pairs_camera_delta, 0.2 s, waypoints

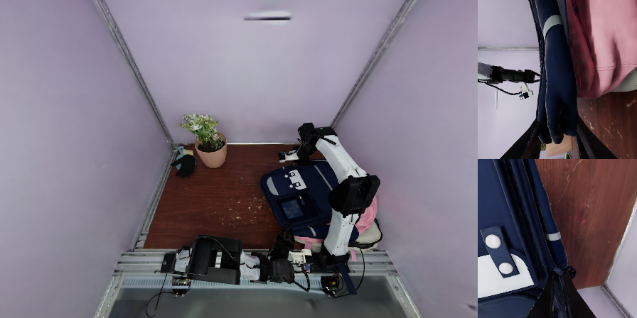R 299 26 766, -12 51 85, -3 -86 51, 9. L 213 304 618, 49 -61 62, -5 69 72, 37. Camera 790, -1 -64 -77

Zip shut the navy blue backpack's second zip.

R: position x=-22 y=+16 z=-14 rotation rx=-4.5 ry=-4.3 rz=+1.7 grip=-9 | L: position x=+5 y=+2 z=+2 rotation rx=+0.4 ry=+0.1 rz=+2.5 grip=-37
